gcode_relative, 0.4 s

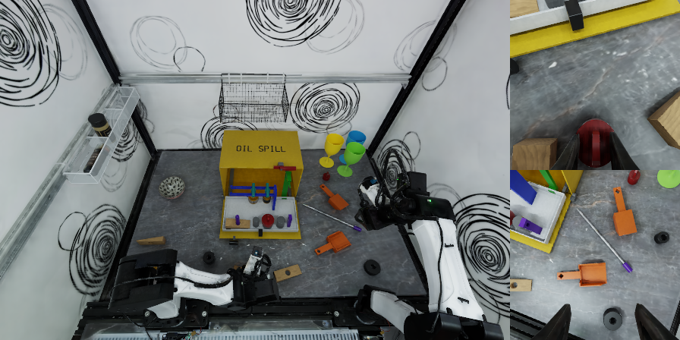R 244 -312 229, 43 16 -89, 35 -94 0, 63. L 127 51 34, 61 -20 -77, -32 -95 0, 28. Camera -119 63 901, 64 -2 -77, -1 -100 1

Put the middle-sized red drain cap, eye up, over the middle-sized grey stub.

T1 G91 G1 X0.0 Y0.0 Z0.0 A0.0 B0.0 C0.0 S63.7
T2 G91 G1 X-0.3 Y0.2 Z0.0 A0.2 B0.1 C-0.1 S0.0
